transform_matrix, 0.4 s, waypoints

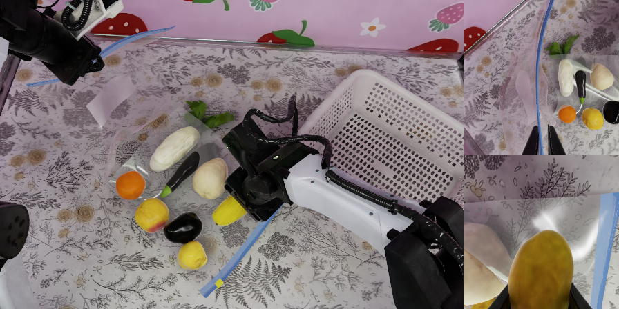R 309 -21 57, 18 23 -96, -63 -72 -29, 43. L 420 229 311, 40 -29 -87, -66 -75 -5, 8. Camera -17 4 839, 48 0 -88, 5 -100 2
right matrix: 0.756 -0.629 0.182 0.309 -0.654 -0.721 0.230 -0.021 -0.014 -0.293 -0.956 0.057; gripper: 0.043
left matrix: 0.637 -0.659 0.399 0.420 -0.593 -0.750 -0.292 0.229 0.492 -0.051 -0.869 0.311; gripper: 0.008

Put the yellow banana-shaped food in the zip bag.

right matrix: 0.750 -0.633 0.194 0.315 -0.662 -0.715 0.223 -0.017 -0.002 -0.296 -0.955 0.040; gripper: 0.000
left matrix: 0.637 -0.659 0.400 0.420 -0.593 -0.750 -0.292 0.229 0.492 -0.051 -0.869 0.311; gripper: 0.000
